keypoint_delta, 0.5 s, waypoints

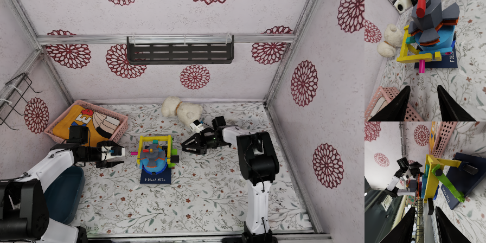R 9 756 497, -98 9 -17, 7 98 16, 37. L -262 759 460, 69 63 36, 6 44 -90, 52. Camera 900, 0 76 65, 100 0 0

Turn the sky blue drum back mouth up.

R501522480501491503496484496 L503499503506495497509486503
